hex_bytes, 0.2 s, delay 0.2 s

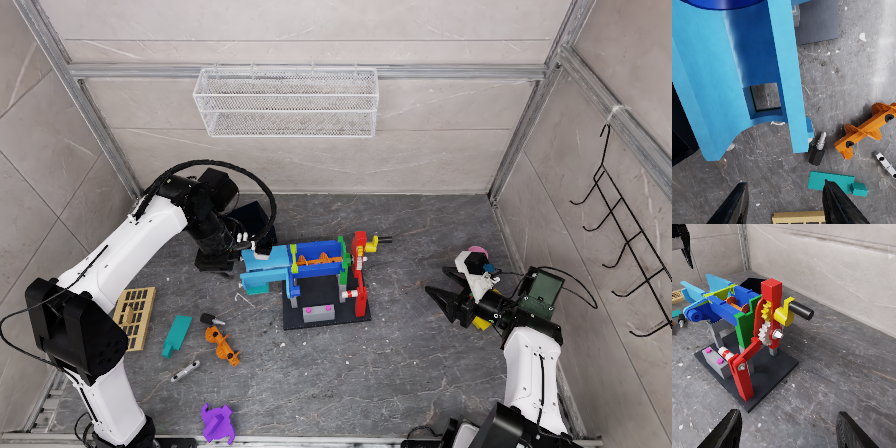R 213 656 400, -71 25 66, 68 0 73, 60. L -231 678 457, 13 99 7, -3 8 -100, 49. Camera 873, 0 76 65, 100 0 0

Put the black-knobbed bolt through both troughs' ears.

8008008008008008005BC6FF8868467C27B587C7DA
